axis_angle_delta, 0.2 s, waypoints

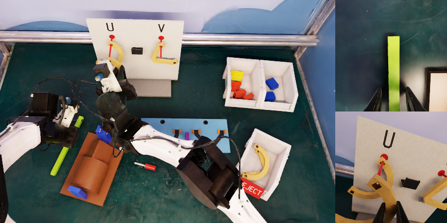R 503 109 190, 100 -3 -1, -2 -96 27, 13. L 367 281 17, 33 -10 -94, -29 -96 0, 35. Camera -2 -3 859, 48 -4 -88, -2 -100 3

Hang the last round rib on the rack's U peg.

right position: -0.1 0.1 0.4; rotation: 0.87 -0.50 0.03 1.0; gripper: 0.0
left position: 0.0 0.0 0.0; rotation: 0.95 -0.01 0.32 0.1; gripper: 3.5
